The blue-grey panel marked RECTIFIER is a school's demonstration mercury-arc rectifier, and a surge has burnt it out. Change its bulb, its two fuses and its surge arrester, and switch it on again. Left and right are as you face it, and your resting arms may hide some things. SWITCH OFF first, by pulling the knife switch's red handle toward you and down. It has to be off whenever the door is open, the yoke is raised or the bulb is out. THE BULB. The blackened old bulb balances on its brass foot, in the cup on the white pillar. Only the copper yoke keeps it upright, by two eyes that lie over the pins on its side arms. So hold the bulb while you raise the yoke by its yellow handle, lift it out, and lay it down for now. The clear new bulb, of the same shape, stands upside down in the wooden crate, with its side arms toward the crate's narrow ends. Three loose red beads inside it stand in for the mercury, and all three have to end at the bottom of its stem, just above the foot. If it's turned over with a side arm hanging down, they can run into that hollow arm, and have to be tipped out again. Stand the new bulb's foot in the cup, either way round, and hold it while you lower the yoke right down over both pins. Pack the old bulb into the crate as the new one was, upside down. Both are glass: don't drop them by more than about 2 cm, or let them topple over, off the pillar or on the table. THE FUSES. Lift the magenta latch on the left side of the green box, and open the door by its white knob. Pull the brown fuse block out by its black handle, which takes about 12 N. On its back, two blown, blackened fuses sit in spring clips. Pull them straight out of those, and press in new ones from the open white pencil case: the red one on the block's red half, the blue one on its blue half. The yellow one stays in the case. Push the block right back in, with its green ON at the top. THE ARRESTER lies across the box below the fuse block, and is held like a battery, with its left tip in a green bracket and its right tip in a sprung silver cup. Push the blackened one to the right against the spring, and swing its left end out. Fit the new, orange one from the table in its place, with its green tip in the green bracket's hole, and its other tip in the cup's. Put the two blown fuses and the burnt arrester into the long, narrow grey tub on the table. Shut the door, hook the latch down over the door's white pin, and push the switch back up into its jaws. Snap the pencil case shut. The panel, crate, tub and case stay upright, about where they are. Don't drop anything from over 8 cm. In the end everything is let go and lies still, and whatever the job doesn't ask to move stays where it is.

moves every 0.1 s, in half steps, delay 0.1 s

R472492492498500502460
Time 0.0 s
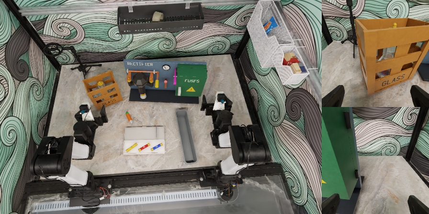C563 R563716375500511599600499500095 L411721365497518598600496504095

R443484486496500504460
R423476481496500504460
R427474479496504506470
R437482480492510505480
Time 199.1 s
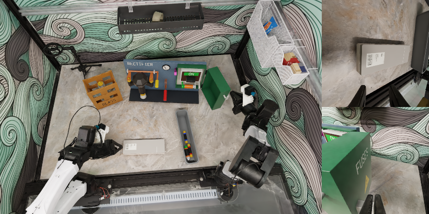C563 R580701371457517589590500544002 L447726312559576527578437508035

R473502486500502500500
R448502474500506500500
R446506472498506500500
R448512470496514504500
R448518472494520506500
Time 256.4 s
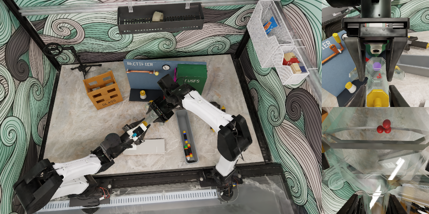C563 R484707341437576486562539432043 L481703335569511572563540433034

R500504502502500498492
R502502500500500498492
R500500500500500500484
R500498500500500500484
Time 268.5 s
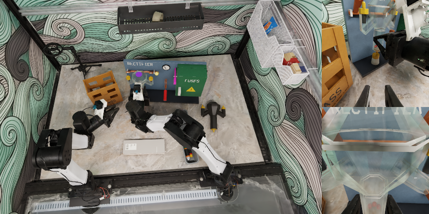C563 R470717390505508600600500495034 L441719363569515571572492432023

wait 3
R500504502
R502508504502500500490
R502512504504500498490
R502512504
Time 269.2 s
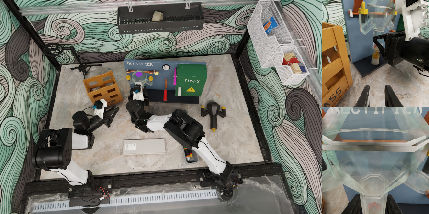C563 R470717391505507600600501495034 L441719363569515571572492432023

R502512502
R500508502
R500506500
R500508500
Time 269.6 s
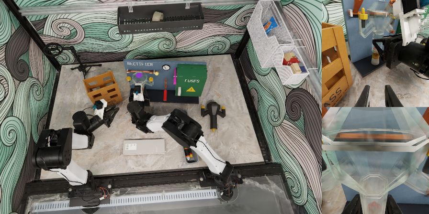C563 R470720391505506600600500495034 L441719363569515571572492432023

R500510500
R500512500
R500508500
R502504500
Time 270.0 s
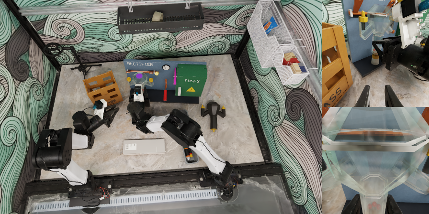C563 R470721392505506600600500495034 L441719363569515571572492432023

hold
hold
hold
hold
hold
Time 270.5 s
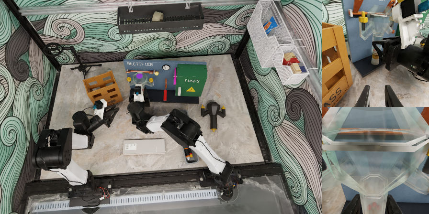C563 R470721392505506600600500495034 L441719363569515571572492432023

hold
hold
hold
hold
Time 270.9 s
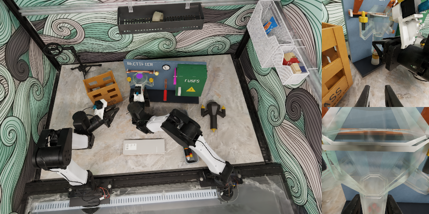C563 R470721392505506600600500495034 L441719363569515571572492432023

hold
hold
hold
hold
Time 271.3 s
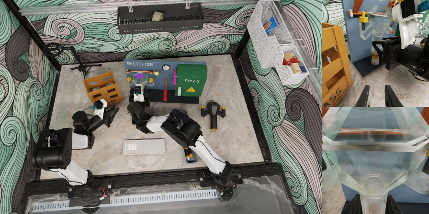C563 R470721392505506600600500495034 L441719363569515571572492432023

hold
hold
hold
hold
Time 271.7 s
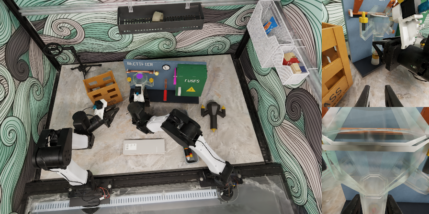C563 R471721392505506600600500495034 L441719363569515571572492432023

hold
hold
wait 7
L500470498500498498500
R498500500 L500440496
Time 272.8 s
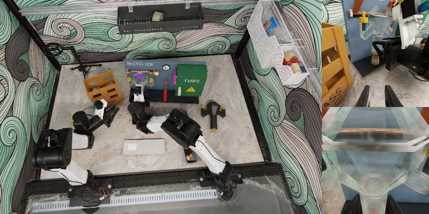C563 R471721392505506600600500495034 L441719363569515571572491432023

R498498500 L500424496500496498500
L504422500492492493492
L507430509483488491492
L509440513479486489491
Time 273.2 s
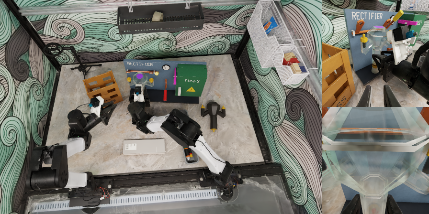C563 R471721392505506600600500495034 L441706361567512573574494433018

L515436515477482488494
L519436519473476486500
L517442521475476486500
L520440525475472490500
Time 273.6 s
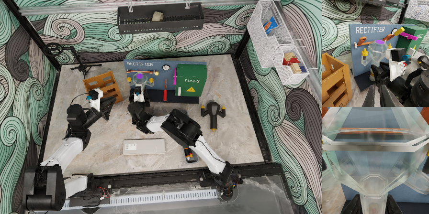C563 R471721392505506600600500495034 L444693362562513577578486439010

L524444530472468492500
L526450528474472494500
L528448530474470498500
L532452534472468502500
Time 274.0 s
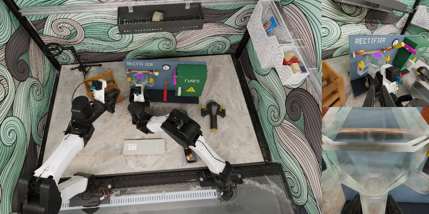C563 R471721392505506600600500495034 L450683366554519582583478450010

L534456532474470504500
L538468539473470508500
L539484541469466514500
L542488539471470514500
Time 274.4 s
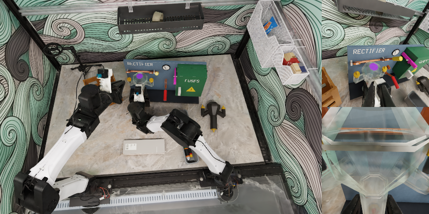C563 R470721392505506600600500495034 L458672370545528585589476461010

L546488539473470514500
L545492541475466516500
L540498537479470515500
L546510537481470517500
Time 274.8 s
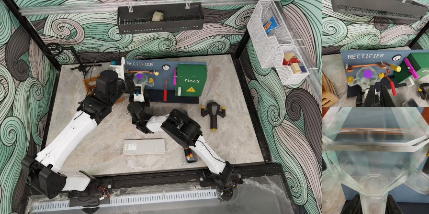C563 R470721392505506600600500495034 L468667376533539586594478474010

L546520539483470519500
L542516539487472517500
L550526539491474519500
L548534539493472520500
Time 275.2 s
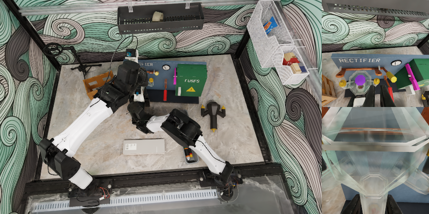C563 R470721392505506600600500495034 L477667382521547586598484485010

L549530541497474518500
L546536537497478518500
L534536532497480516500
L526528528499482514500
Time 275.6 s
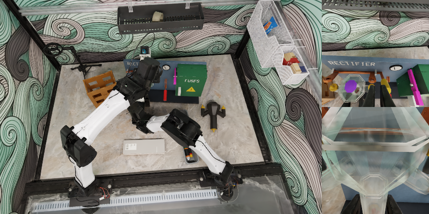C563 R470721392505506600600500495034 L485671387510550586599491494010

L524524524499484512500
L519520517499488510500
L515522513499490508500
L511526511500492506500
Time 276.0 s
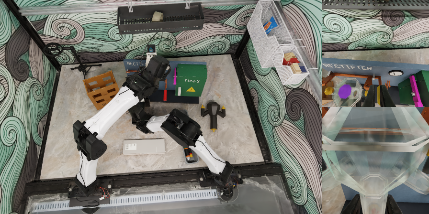C563 R470721392505506600600500495034 L489673392502550587600496500010

L513526513500492506500
L517526515500494504500
L519526515500494504500
L519528513500496504500
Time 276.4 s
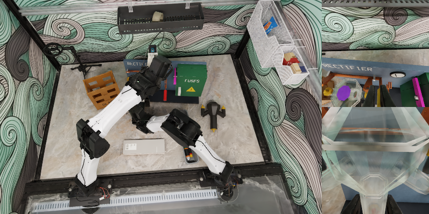C563 R470721392505506600600500495034 L490675393499550586600498502010

L517522511500496504500
L514518507
L514512505
L512512503
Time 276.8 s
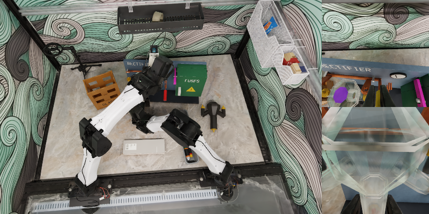C563 R470721392505506600600500495034 L490677394498551586600499503010

L512512503
L512512503
L510512503
L506512502
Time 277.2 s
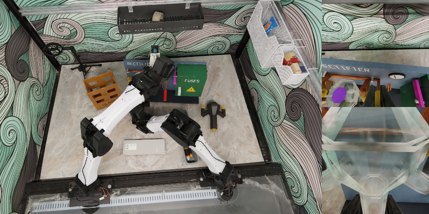C563 R470721392505506600600500495034 L492677394497550586600499503010

L500506502
hold
L498496502
L498496502
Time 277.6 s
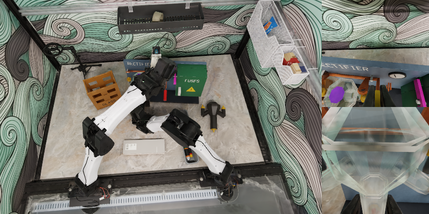C563 R470721392505506600600500495034 L492679395496551586600500504010

L500496500
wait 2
L500510500
L500522498
L498534494
L499536488
L501526480
L504532474
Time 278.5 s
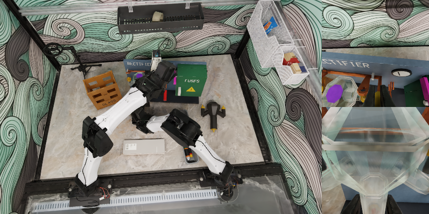C563 R470721392505506600600500495034 L491684394494550586600502506010

L504540470
L504544470
L504544474
L504540476
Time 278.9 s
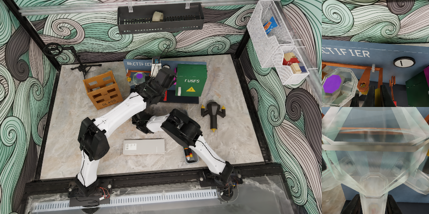C563 R470721392505506600600500495034 L491690390494550586600502506010

L503520482502504494500
L501510482502502494500
L501512482
L501514482
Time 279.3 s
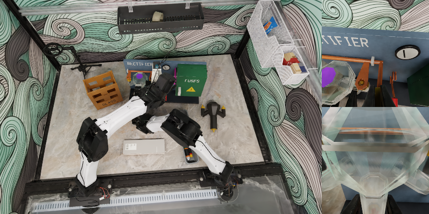C563 R470721392506506600600500494034 L491694389494549587600501506010

L501520480
L501524478496506500500
L501524478496506500500
L501522478496506500500
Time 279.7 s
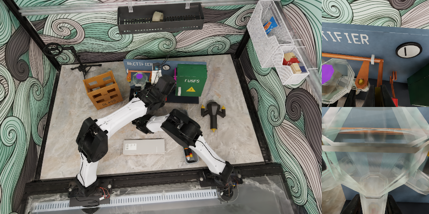C563 R470721392505506600600500495034 L491696389494548587600500507010

L501520478496506500500
L501524478494506500500
L501524478492506501500
L501524478492506503500
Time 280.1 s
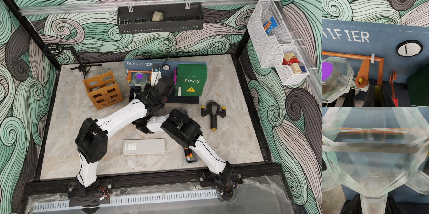C563 R470721392505506600600500495034 L491697388494547588600499507010

L501524478492506503500
L501524478492506503500
L501524478490508503500
L501524480490508503500
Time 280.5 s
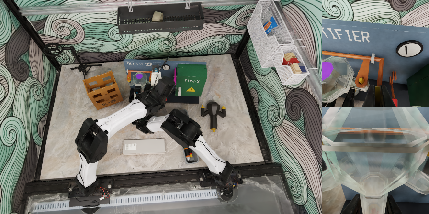C563 R470721392505506600600500495034 L491697388494546589600498508010

L501524480490508505500
L501522484490506505500
L501522488492504505500
L499522490492504505500
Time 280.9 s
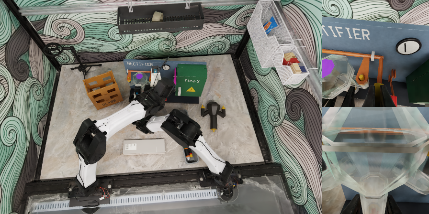C563 R470721392505506600600500495034 L491697387496547588600497506010

L499520492494502506500
L496518494494502506500
L496518494494500506500
L498516496494500506500
